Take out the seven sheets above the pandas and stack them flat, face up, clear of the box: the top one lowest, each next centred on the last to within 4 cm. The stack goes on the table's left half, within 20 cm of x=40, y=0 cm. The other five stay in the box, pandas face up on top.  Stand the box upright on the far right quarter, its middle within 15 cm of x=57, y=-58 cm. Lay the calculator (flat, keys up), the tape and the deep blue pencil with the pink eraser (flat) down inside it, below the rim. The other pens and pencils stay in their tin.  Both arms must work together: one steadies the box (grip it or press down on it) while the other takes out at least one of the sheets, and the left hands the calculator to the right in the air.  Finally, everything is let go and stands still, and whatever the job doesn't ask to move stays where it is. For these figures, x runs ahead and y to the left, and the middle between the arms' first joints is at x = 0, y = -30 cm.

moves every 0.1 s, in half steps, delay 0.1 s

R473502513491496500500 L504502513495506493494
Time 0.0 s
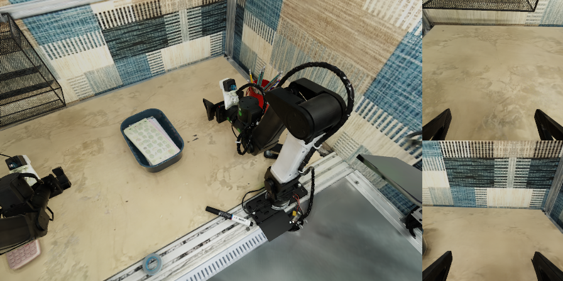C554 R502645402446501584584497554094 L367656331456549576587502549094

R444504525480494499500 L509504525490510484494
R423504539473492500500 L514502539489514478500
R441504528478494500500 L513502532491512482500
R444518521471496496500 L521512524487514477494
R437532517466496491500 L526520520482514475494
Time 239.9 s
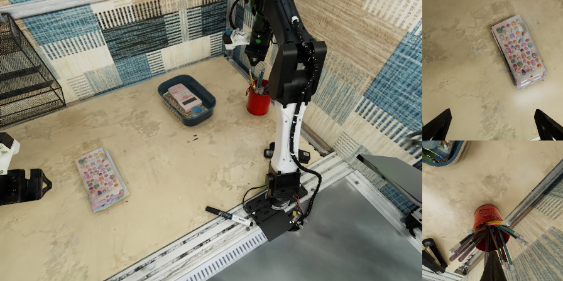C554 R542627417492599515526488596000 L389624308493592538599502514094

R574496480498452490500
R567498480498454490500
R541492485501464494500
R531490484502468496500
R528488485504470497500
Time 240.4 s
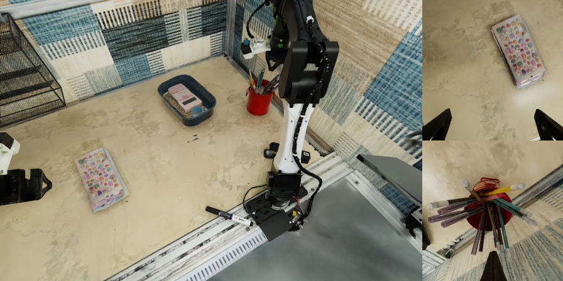C554 R557630415494599508508492599000 L389624308493592538599502514094

R526490484501472498500
R525490486501476498500
R520488488503480499500
R514492487503482499500
R511492488501484498500
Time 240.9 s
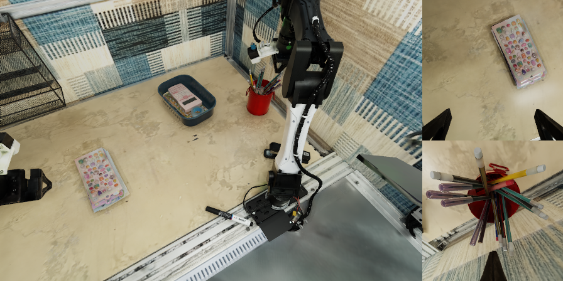C554 R562631413495600506497494600000 L389624308493592538599502514094

R511488488503486499500
R512486490504486500500
R512486490503488499500
R506484492504490500500
R499482493504490500500
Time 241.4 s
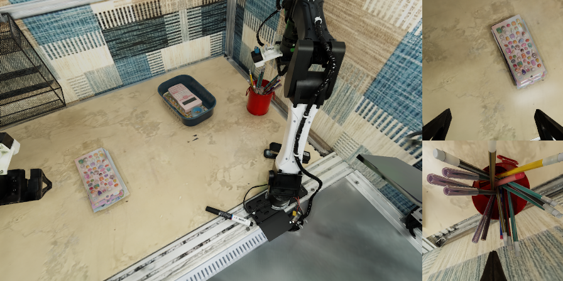C554 R565633412495600503492496600000 L389624308493592538599502514094

R497482494504492500500
R497482494504494500500
R497482494504494500500
R497482494504496500500
R497486494
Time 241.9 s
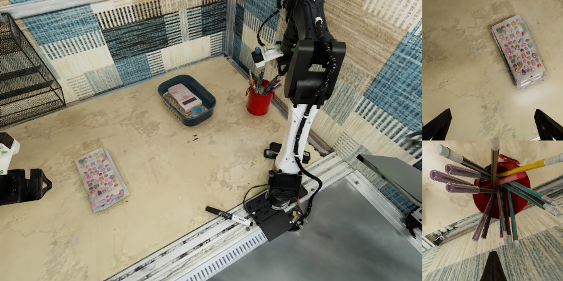C554 R565632412495600504490495599000 L389624308493592538599502514094

R498492495
hold
R499506497
R499506497
R499506497
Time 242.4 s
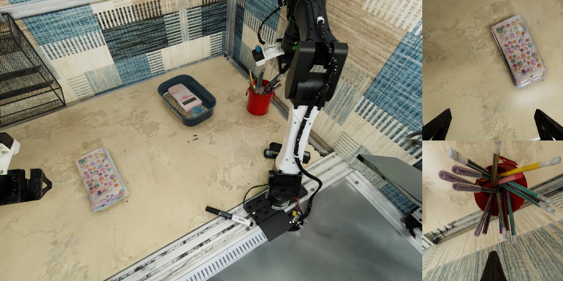C554 R565630412495600506489493599000 L389624308493592538599502514094

R500504500
R500504500
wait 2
R506512505496508498500
R510520512493516496500
R514530516490524493500
R517538520487528491500
R517526515491522491500
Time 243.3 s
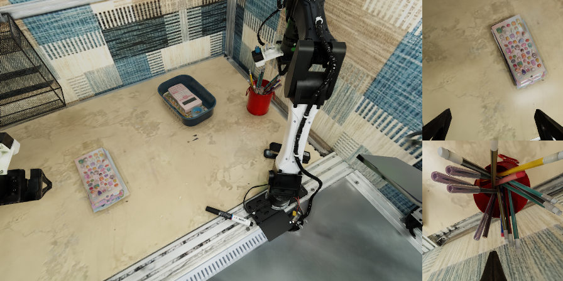C554 R565633412496600502494497600000 L389624308493592538599502514094

R513520509496516491500
R511516506499512493500
R508518506499508493500
R507522508501508494500
R508522511501506494500
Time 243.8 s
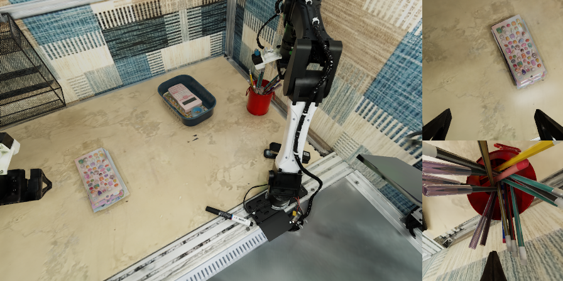C554 R567637412498600498502502600000 L389624308493592538599502514094

R507522513503506495500
R507518513503504495500
R505512512503504495500
R505506512505504496500
R505504512505504496500
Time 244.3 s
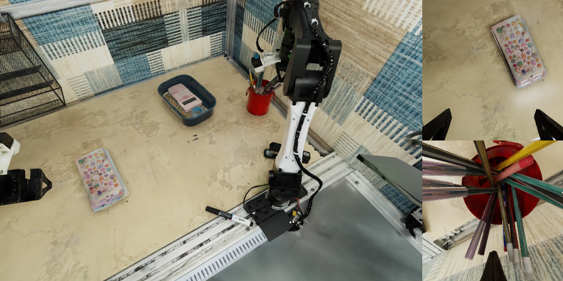C554 R567640412498600497504503600000 L389624308493592538599502514094

R504504509503502495500
R504504509503502495500
R503504506
R502504505
hold
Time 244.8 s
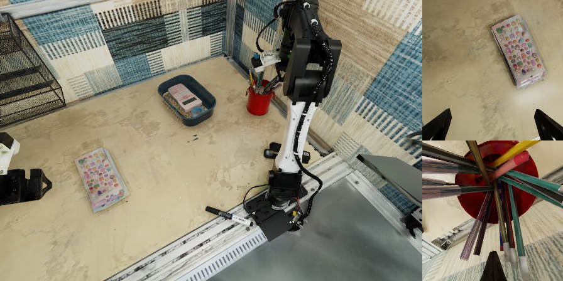C554 R567640413500600499505501600000 L389624308493592538599502514094

hold
hold
hold
R500500504500500500514
R499500511499500502509
R499500515499500502513
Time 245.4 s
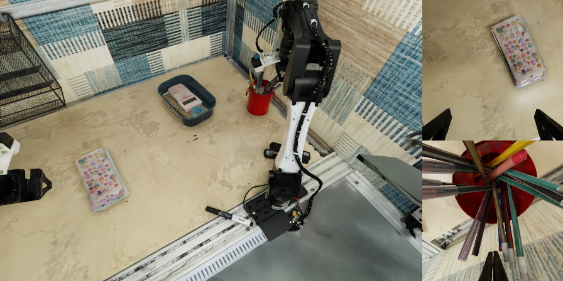C554 R568641414501600499505501600010 L389624308493592538599502514094

R499500520500500500505
R498498512
R498496504
R498504499
R499512497
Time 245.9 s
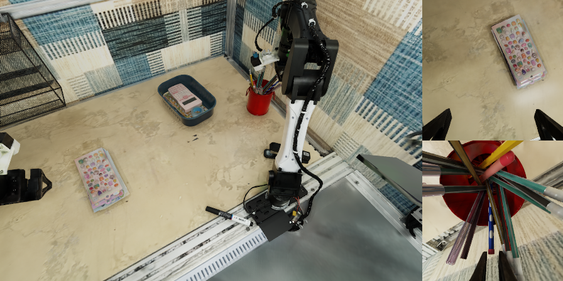C554 R567641416501600500505500600015 L389624308493592538599502514094

R499518497
R498514499
R499510502
R500510504
R499514502
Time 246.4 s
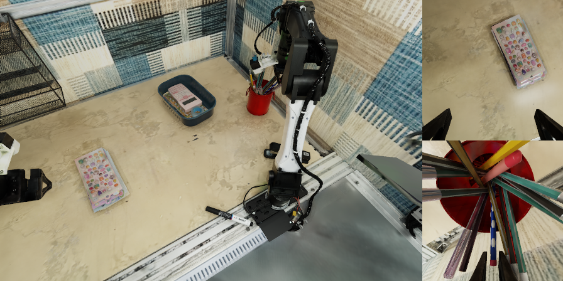C554 R567645416501600497505503600015 L389624308493592538599502514094

R498510504504500502500
R500502504
R500494504
R500490504
R499490502
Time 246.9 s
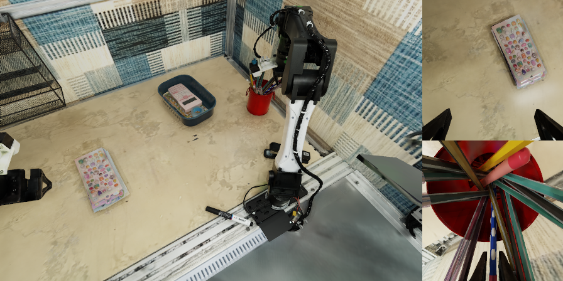C554 R567648416501600497505503600015 L389624308493592538599502514094

R499490502
R500490500
R500490500
R500490500
R498492499
R498496499
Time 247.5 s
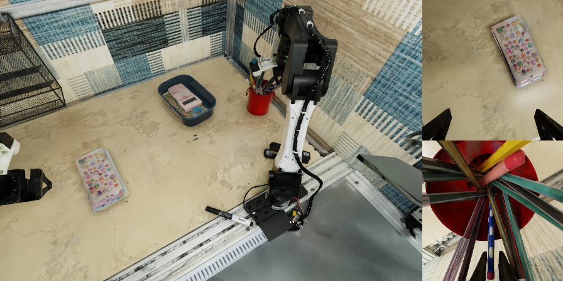C554 R567647416500600499505501600015 L389624308493592538599502514094

hold
hold
hold
R500500500498500499485
R501500498498500499485
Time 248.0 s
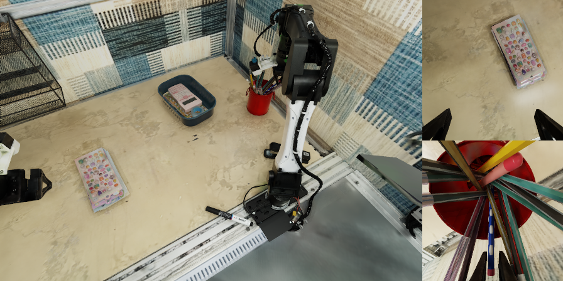C554 R567646416500600499505501600004 L389624308493592538599502514094

hold
hold
hold
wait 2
R512472495501500494496
R524444488503502490496
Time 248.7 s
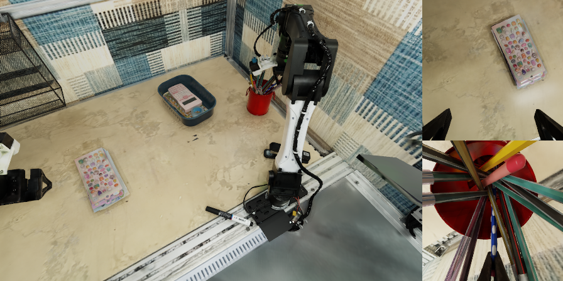C554 R567646416500600499505501600004 L389624308493592538599502514094

R535420484507502486496
R542408479511502483496
R540404467516500490496
R535400459522498498496
R522402453526498507496
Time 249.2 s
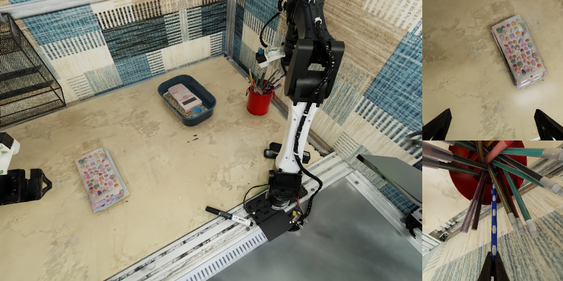C554 R573631413507600507507493599004 L389624308493592538599502514094

R511408449527496514496
R498416452527494514496
R492424455528494512496
R488426462527494509496
R486426466529494509496
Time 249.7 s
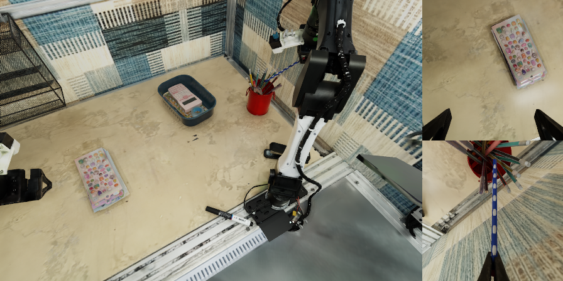C554 R575611403502596527509473596004 L389624308493592538599502514094

R467458499524500510496
R446490530518506514496
R431520554511514517496
R447526554508512515496
R450528557508518515496
